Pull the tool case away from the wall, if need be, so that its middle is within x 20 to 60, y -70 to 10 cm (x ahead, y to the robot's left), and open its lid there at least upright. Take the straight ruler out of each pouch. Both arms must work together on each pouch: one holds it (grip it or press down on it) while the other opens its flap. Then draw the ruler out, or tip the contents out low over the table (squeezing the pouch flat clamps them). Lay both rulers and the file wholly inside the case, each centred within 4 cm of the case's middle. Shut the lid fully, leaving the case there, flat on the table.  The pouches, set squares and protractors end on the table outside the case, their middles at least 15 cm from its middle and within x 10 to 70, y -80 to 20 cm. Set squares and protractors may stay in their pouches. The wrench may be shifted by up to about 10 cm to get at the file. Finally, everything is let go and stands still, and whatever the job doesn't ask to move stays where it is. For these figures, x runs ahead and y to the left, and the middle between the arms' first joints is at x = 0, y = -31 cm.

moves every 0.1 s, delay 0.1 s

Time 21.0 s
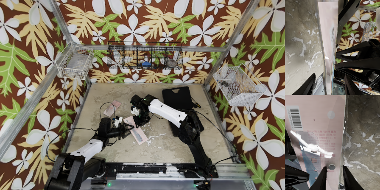C551 R494694336475595481579531553029 L485694331588533533528406521051

L500499501501500500460
L500498500501500500469
L500501499499500500485
L500501499499500500486
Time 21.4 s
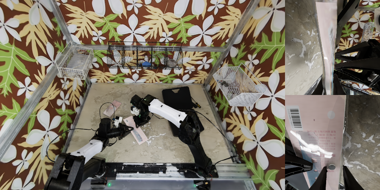C551 R494694336475595481579531553029 L485694332588533534527406520014

L500501499499500500486
hold
R494496499495498511490
R489492497489496521490
R492491496485496527490
R495487497484497529490
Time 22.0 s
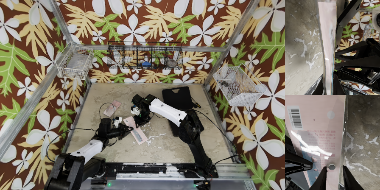C551 R494695336469591474576540551029 L485695332588534534528407523014

R498484499486498528490 L502496500503502499490
R500485499486499527490 L502495501503502499490
R504489501488500522490 L502495501503502499490
R507493502490502518490 L501496500503502499490
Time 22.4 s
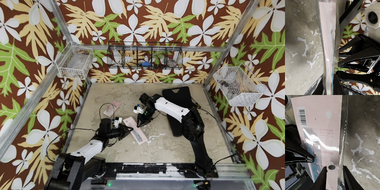C551 R495695337449576460564564542029 L485695331587535534528407523013

R505493501494501511514 L501496500503502499490
R504493500497501507510 L501496500502502499490
R503494500500501503508 L501497500
R502494497
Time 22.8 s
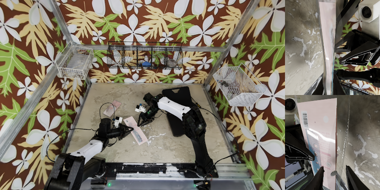C551 R496695339440568457557573537038 L486694331589532532527406520013

R502494495 L499501503
R502494495 L499501503
R500497497500500503506 L499501503
R498501500501500503505 L499500503
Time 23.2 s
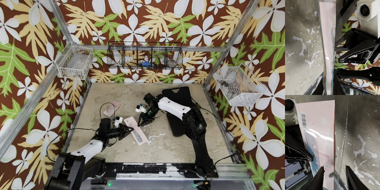C551 R496695338440568457557574537039 L486694331589532532527406520013

R499507500500500502509 L499501502
R500512499499500501507 L499501501
R501510499 L499502501
R501507500 L499502501
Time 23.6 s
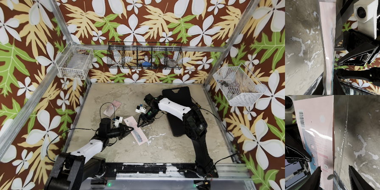C551 R496697337439567457556575537049 L486694331589532532527406519013

R505505503
R510506504500499500500
R514507507
R514508508
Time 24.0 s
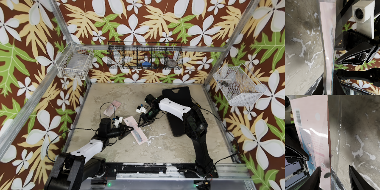C551 R498697339438566458555575537049 L486694332589533533527406520013

R514510507
R513512506
R512516505
R511520505
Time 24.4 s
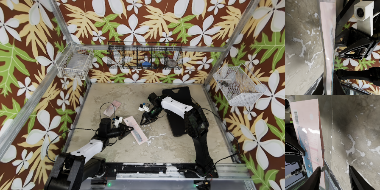C551 R502698342438566459554575539049 L486694332589533533527406520013

R511523504497499498500
R511525503496500497500
R508521500495500497500
R505519499495500497500
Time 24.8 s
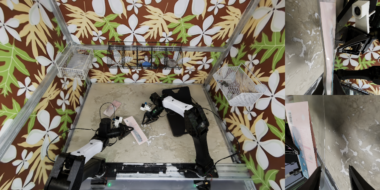C551 R505700344437567459554575539049 L486694331589533533527406520013

R503517497496499497500
R503515497496499498500
R503514497496500498500
R502514497496500497500
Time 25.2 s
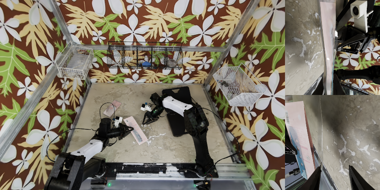C551 R505701344438567459554575539049 L486694331588533533527406521013

R502513497496500497500
R502509498497500498500
R500507499
R497507500501500500500
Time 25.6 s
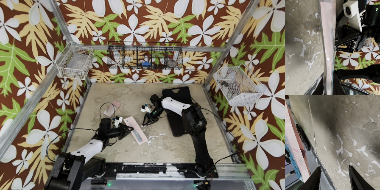C551 R505705344439566457555575537049 L486694331588533533527406521013

R496509500
R495512499
R493512499501501500500
R492511498
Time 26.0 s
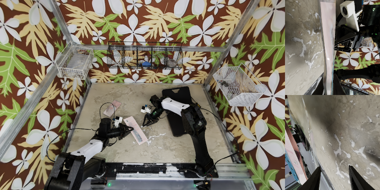C551 R505707343439566457555575537049 L486694331588533533527406521013

R491511496
R491510494500500500500
R492507495
R494504498
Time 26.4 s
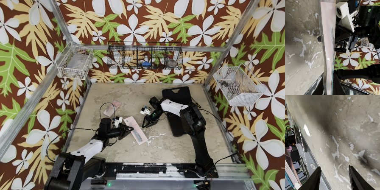C551 R504711342439566457555575537049 L486694331588533533527406521013

R495501499
R496501499
R505494499498499499500
R514487498496498498500
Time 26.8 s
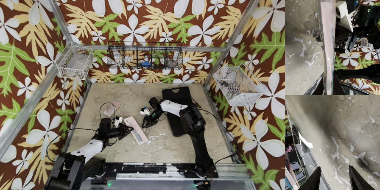C551 R504711342439566457555575537049 L486694331588533533527406521013

R520479505497498498500
R521473513
R519474518501500501500
R516477517502501501500
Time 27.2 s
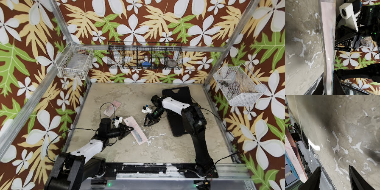C551 R509706344440566456556575536049 L486694331588533533527406521013

R511486508
R505491503
R502493501
R500494501
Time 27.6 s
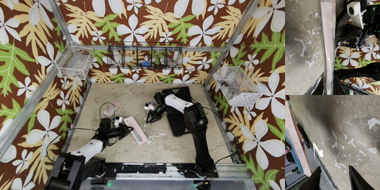C551 R512703347439566456556575535049 L486694331588533533527406521013

R500494502
R500494502
R500495502
R500497501
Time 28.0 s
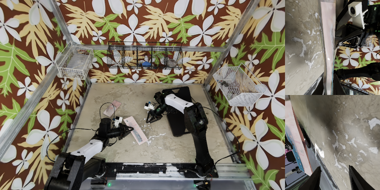C551 R512702348439566456555575536049 L486694331588533533527406521013

hold
hold
hold
hold
